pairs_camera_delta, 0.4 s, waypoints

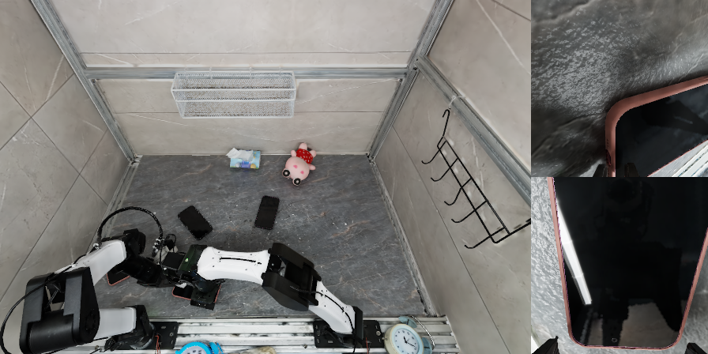R -170 365 804, 1 64 77, 19 -76 62, 73. L -309 350 830, 52 62 60, 83 -21 -51, 13. Camera 888, 0 -64 -77

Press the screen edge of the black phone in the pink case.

R: position x=+1 y=+0 z=+0 rotation rx=-0.2 ry=+0.1 rz=+0.3 grip=+1 | L: position x=+4 y=-6 z=+2 rotation rx=+1.7 ry=+1.1 rz=-0.7 grip=+1
